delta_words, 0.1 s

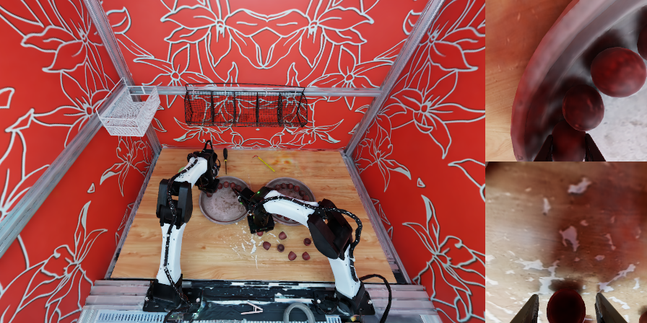R 81 843 341, 3 100 -9, 98 -1 18, 48. L -161 833 534, -1 100 0, 95 1 -31, 28. Camera 861, 0 75 66, 100 -1 0

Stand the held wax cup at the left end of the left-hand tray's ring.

R left 1 close 1 L right 1 down 1 near 2 tipaway 0 close 5
